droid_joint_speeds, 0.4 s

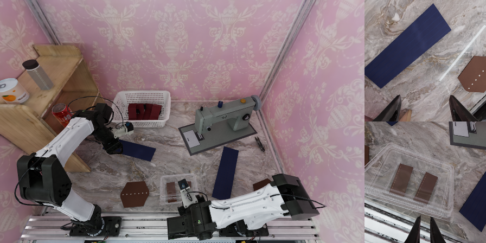R joints 98 75 46 -57 40 72, 76 -84 119, 63 13 -77, 37 -92 14, 14. L joints -6 93 77 -68 9 50, 304 252 155, 10 -17 -98, -82 -57 1, 65. Camera -128 -55 867, 63 0 -77, 0 -100 0

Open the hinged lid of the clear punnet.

[0.20, 0.30, -0.04, 0.09, 0.21, 0.33, 0.85, 0.00, 0.00, 0.00, 0.00, 0.00, 0.00, 0.31]
